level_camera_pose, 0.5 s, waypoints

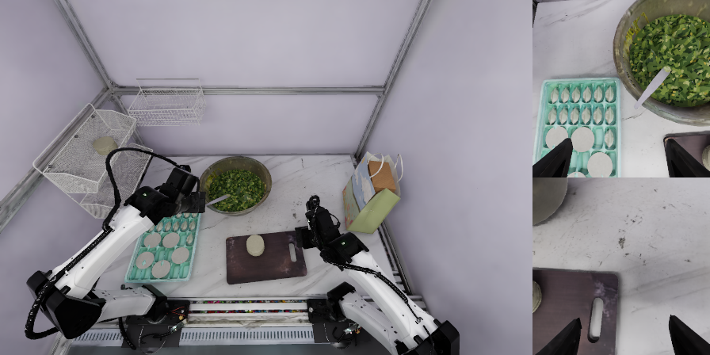R 154 736 359, -12 78 61, 98 0 19, 79. L -264 641 425, -8 80 60, 100 9 2, 80. Camera 876, 0 77 64, 100 0 0
R539684340488578561598500519079 L434660356492580560600509502080

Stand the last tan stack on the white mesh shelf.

R539684340488578561598500519080 L471679336511576564598502481080
